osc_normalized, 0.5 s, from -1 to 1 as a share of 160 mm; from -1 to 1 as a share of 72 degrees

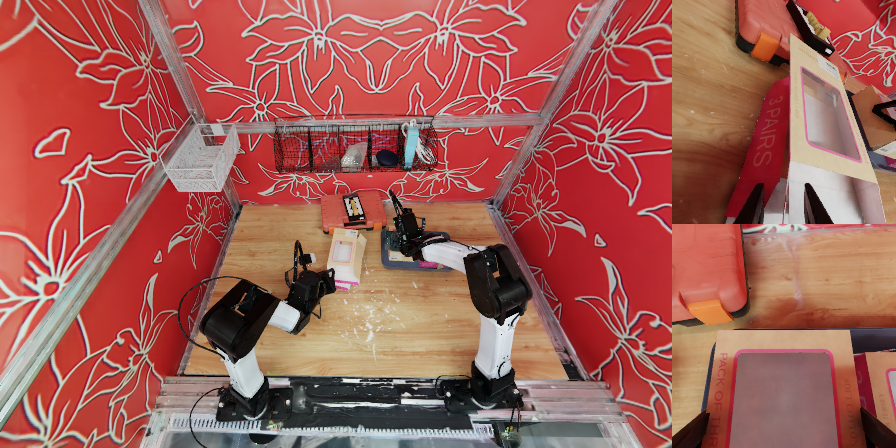R 486 -176 73, 70 -6 -72, -11 -99 -2, 90. L 366 97 62, 83 -38 -40, -11 -82 55, 26. Camera -135 55 868, 67 1 -74, -3 -100 -4

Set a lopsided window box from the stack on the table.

[-0.001, 0.000, -0.005, 0.002, 0.000, 0.000, -0.85, 0.000, 0.000, 0.000, 0.000, 0.000, 0.000, 0.42]
